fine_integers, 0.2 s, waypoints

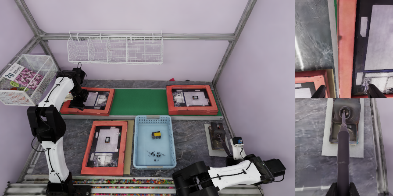R 132 -462 124, 59 -10 -80, -3 -99 10, 13. L 438 317 129, 8 9 -99, 100 -5 7, 57. Camera -108 -61 873, 63 0 -78, 0 -100 1
13193,-46187,12424,28921,18,9397,1301,43753,31717,12855,-22578,-21586,-1883,5655

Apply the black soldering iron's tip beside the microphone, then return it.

14197,-47183,11924,28837,-234,9236,0,43722,31684,12802,-22566,-21559,-1720,5736
